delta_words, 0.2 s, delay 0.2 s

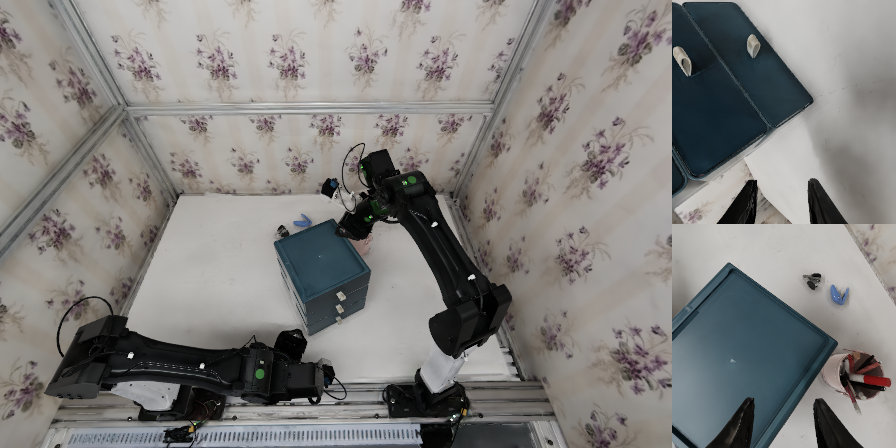R 20 572 478, -53 80 27, 42 -2 91, 41. L -98 752 258, 15 68 71, -35 71 -61, 32. Camera 866, 0 76 65, 100 0 0

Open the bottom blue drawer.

R left 20 up 5 near 10 tipnear 3 ccw 5 tipright 1 close 1 L right 65 up 6 away 5 tipnear 2 cw 12 tipleft 16 close 1
